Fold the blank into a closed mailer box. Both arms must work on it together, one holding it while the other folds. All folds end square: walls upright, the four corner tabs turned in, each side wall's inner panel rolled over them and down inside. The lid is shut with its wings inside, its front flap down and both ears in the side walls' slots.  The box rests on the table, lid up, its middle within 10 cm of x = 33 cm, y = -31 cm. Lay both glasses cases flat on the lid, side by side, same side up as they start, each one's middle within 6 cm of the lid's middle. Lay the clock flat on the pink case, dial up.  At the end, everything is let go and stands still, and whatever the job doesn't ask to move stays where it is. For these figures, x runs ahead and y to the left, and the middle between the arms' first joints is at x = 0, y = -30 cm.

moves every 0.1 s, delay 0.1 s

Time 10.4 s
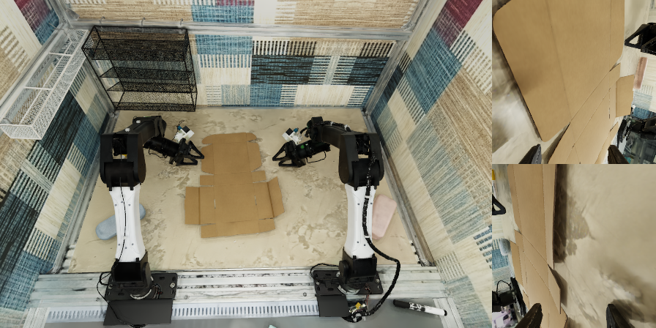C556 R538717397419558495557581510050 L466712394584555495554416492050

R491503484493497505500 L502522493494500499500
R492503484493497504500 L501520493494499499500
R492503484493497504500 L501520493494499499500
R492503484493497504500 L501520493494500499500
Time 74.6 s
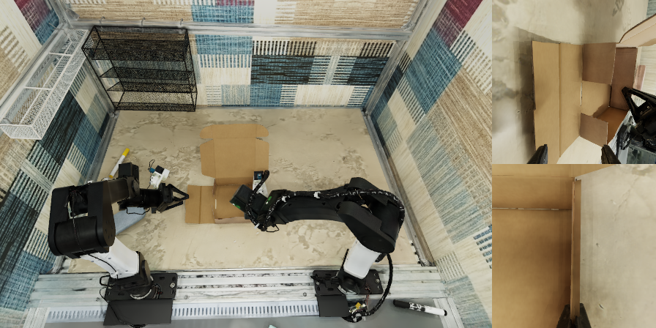C556 R519715352499581559600498505005 L456710352580554525555417504040

L492511494499503498500
L498504495
L502498497502502499500
L502497499
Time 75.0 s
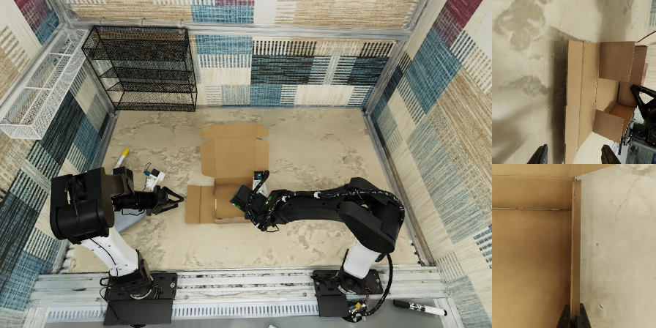C556 R519715352499581559600498505005 L453713352581554523554416505040

L501498499
L501498499
L501498499
L501499499
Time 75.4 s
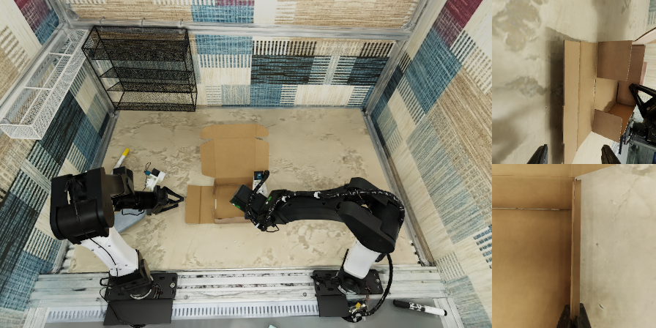C556 R519715352499581559600498505005 L453713352582553523554416503040

hold
hold
L505504507500499501500
L510509515501497501500
L516510515
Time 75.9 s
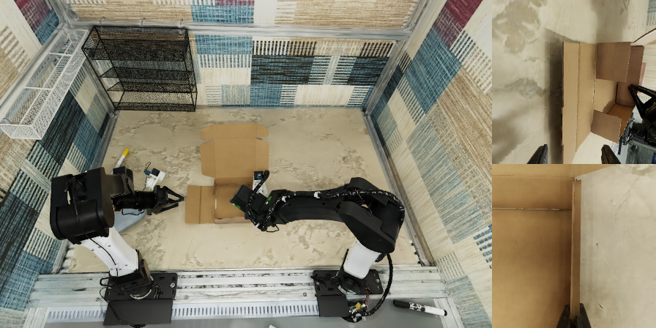C556 R519715352499581559600498505005 L453713353582553523554416503040

L519510511
L520508505498499500500
L519506502499501501500
L512504502
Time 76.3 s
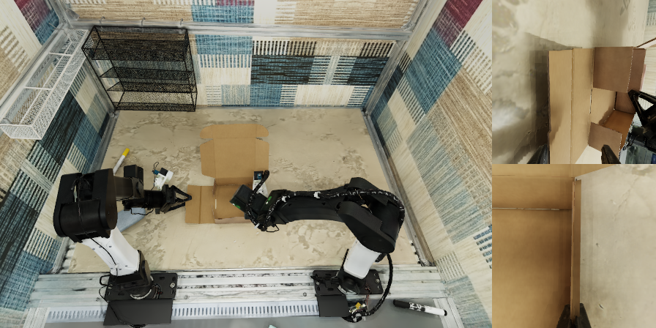C556 R519715352499581559600498505005 L460715354582552522553415503040

L506504502
L501504503500498502472
L500505502500498502472
L500506501500499502486
